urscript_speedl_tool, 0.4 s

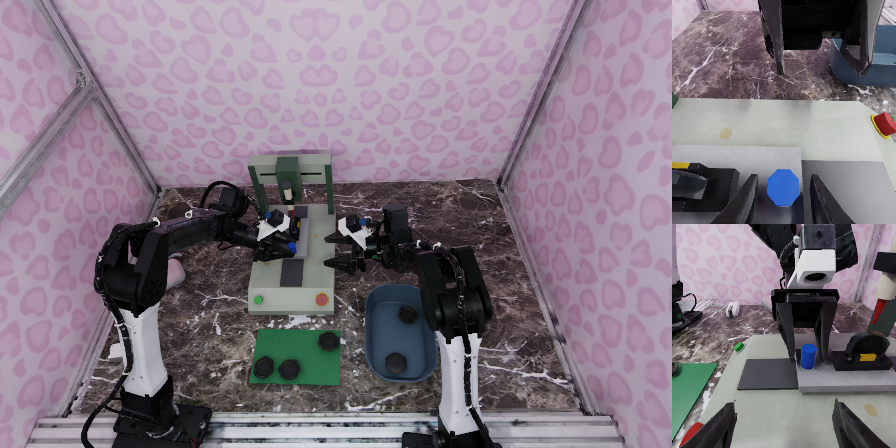R -43 771 529, -99 13 1, 2 2 100, 67. L -148 802 562, 88 48 -2, -1 -2 -100, 39. Camera 898, -3 78 62, 100 3 0

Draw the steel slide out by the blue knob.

speedl(in_tool([0.000, 0.000, 0.000, 0.00, 0.00, 0.00]), a=5) # right
rq_move(73) # right
speedl(in_tool([0.002, 0.000, 0.000, 0.00, 0.01, 0.01]), a=5) # left
rq_move(219) # left
